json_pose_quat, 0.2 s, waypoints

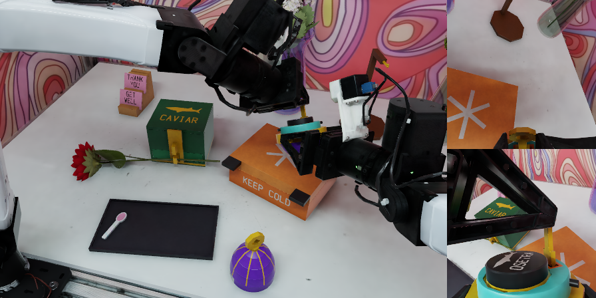R 262 -135 189, 63 74 -24, 69 -67 -25, 80. L 306 -111 230, 62 -52 -59, -24 -84 49, 19. Camera -243 -130 566, 74 20 -64, 26 -97 0
{"right": {"position": [0.262, -0.135, 0.189], "rotation": [0.330, -0.751, -0.233, -0.523], "gripper": 0.080}, "left": {"position": [0.306, -0.111, 0.230], "rotation": [0.280, 0.893, -0.021, 0.353], "gripper": 0.019}}

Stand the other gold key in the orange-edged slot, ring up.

{"right": {"rotation": [0.333, -0.750, -0.233, -0.523], "gripper": 0.040}, "left": {"position": [0.298, -0.117, 0.216], "rotation": [0.275, 0.894, -0.019, 0.354], "gripper": 0.000}}
